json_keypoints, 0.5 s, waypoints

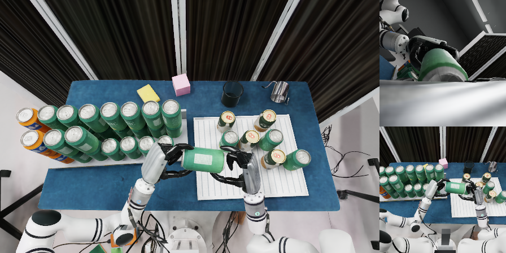R 324 -95 288, 15 97 20, 61 -25 75, 85, tips -28 78 137, -35 147 143, -42 84 99, -60 84 95, -65 80 62. L 329 -15 296, 1 -100 1, 63 2 78, 62, tips 18 84 133, 32 136 144, 34 83 89, 46 79 72, 62 74 65. Camera 198 -12 861, 38 0 -93, 1 -100 0
{"right": {"points": [305.5, -210.7, 264.3, 291.7, -81.5, 249.0, 356.1, -107.7, 327.3], "thumb": [-28.1, 77.7, 136.8], "index": [-35.0, 147.3, 142.9], "middle": [-41.6, 83.7, 99.4], "ring": [-60.0, 83.9, 95.0], "little": [-65.0, 79.8, 62.4]}, "left": {"points": [327.4, 105.2, 294.5, 354.9, -14.1, 327.7, 303.4, -15.5, 263.8], "thumb": [18.0, 83.9, 132.8], "index": [31.6, 135.8, 143.6], "middle": [34.1, 82.9, 88.9], "ring": [45.9, 78.5, 72.1], "little": [62.2, 73.5, 65.5]}}

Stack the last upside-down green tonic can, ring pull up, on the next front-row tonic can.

{"right": {"points": [306.5, -366.5, 276.2, 298.5, -255.3, 204.6, 372.6, -252.4, 289.1], "thumb": [-28.0, 77.8, 136.8], "index": [-35.1, 146.9, 142.9], "middle": [-41.6, 83.7, 99.3], "ring": [-59.9, 83.9, 94.9]}, "left": {"points": [350.0, 199.4, 349.2, 375.8, 88.5, 307.5, 352.8, 98.0, 282.8], "index": [31.6, 135.7, 143.6]}}
